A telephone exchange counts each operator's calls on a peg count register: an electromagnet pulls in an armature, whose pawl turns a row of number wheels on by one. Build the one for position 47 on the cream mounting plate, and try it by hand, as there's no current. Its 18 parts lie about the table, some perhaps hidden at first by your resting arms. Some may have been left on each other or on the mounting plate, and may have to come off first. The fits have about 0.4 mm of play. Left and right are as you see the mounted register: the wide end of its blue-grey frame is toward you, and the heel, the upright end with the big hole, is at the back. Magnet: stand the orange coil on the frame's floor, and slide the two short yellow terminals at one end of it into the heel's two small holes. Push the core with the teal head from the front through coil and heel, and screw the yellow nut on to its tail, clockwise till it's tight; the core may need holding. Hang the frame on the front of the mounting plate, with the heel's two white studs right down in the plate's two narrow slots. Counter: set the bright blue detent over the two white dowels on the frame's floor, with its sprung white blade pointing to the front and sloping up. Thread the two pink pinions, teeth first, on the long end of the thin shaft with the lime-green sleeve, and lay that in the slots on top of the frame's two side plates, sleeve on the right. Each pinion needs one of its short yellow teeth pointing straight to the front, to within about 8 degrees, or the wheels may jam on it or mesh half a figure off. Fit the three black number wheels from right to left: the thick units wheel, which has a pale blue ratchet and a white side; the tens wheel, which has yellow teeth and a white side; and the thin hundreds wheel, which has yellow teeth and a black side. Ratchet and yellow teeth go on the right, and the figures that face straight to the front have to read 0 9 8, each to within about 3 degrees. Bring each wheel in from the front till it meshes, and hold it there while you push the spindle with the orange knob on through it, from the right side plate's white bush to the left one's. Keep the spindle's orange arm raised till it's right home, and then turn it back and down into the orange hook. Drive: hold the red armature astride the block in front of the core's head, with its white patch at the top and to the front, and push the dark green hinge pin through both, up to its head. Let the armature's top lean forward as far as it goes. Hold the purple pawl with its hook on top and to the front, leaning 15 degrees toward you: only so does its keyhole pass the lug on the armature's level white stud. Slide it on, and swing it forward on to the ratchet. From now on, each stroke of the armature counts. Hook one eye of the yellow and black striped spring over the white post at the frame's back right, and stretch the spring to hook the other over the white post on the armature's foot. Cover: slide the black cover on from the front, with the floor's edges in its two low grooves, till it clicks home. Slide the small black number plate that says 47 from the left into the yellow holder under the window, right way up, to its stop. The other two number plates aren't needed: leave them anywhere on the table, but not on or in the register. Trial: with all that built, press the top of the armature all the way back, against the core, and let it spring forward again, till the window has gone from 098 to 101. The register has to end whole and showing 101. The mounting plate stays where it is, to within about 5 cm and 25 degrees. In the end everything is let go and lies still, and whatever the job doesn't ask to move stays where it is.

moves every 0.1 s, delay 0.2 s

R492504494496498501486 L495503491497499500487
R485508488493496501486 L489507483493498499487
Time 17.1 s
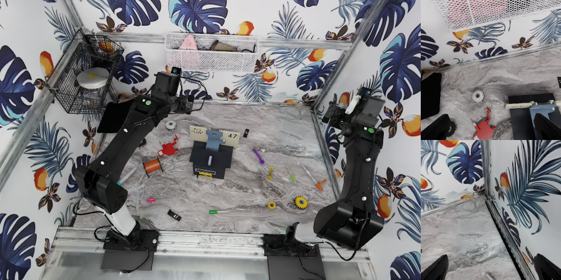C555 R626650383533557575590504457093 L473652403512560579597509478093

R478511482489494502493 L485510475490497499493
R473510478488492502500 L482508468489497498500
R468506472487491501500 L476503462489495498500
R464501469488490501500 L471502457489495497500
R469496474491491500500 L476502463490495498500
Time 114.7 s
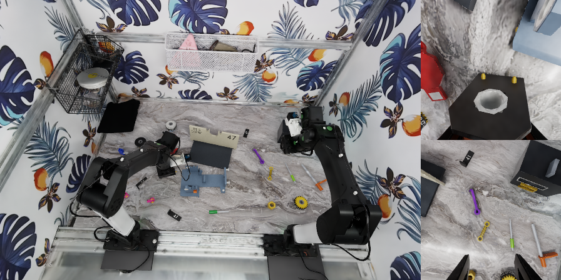C555 R582681369494591542599500514049 L455725365493597524528524407051

L500500500500500500486
L500500500500500500486
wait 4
L498489494498500501490
L496478489495500502490
L503464486496502502490
L511451486498504501490
L526444487503507500490
L537444485504509499490
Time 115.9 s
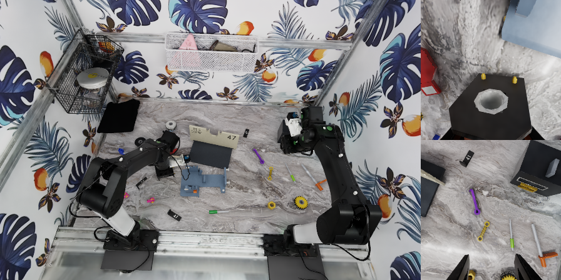C555 R582681369494591542599500514049 L454720362491598517527519406051

L542458486504508499490
L540469489503506500490
L535477493503503500490
L537484497503502500490
L539490501504502500490
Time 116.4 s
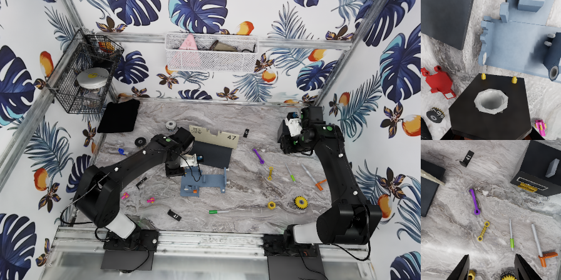C555 R582681369494591542599500514049 L471707356497598521513521403051

L538493502504502500490
L540494503504502500490
L542493504504501499490
L540493505504501499490
L541494504504502499490
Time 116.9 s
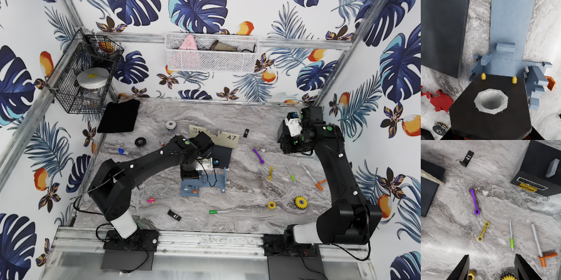C555 R582681369494591542599500514049 L487708354498598520506520402051

L541494504505502499490
L541494504505502499490
L527492504505501499490
L521495505504500499490
L518496506505500499490
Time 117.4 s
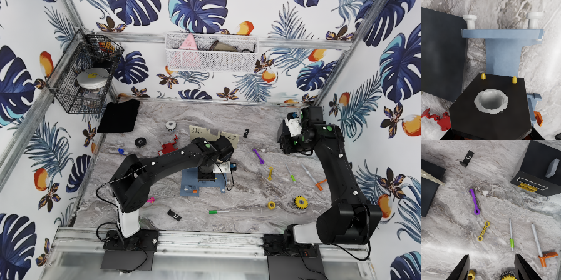C555 R582681369494591542599500514049 L503710353500598521500521402052

L521498507505500499490
L521498506505500498490
L518495505505500498490
L513494506505500497490
L510495507505499497490
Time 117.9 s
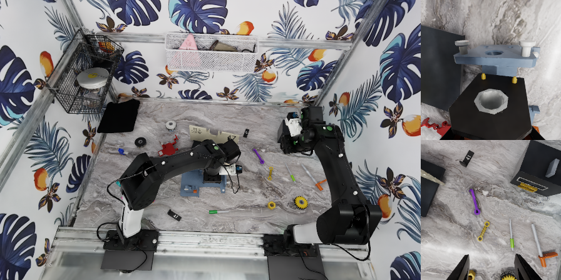C555 R582681369494591542599500514049 L507714353499598520498520402052

L508497506505499498490
L507501505504499499490
L505504504504499500490
L504504503503499500490
L502501502503499500490
